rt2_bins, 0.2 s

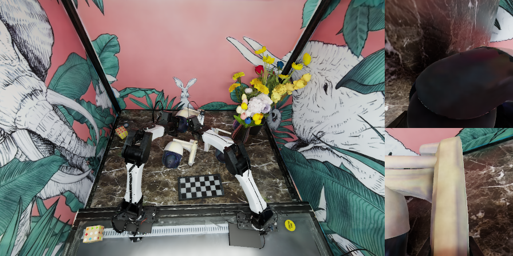R 557 16 87, 82 -7 -57, -19 -97 -16, 31. L 541 151 70, 63 -40 -66, 70 -8 71, 83. Camera -130 53 920, 62 0 -79, 6 -100 4

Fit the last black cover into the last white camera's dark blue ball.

0 129 127 129 129 127 128 255 128 130 127 129 129 129 138
